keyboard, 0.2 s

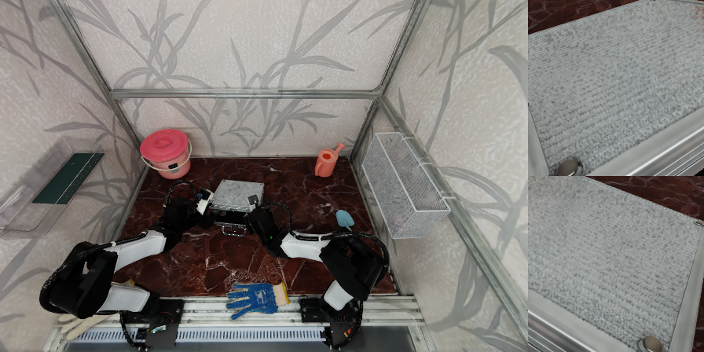R -36 775 451, -30 49 82, 92 -6 38, 57. L -203 773 468, 52 48 70, 81 -1 -59, 57. Camera 886, 0 77 64, 100 0 0

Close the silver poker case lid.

R> a1 f17 s7 x1 L> a1 f16 s8
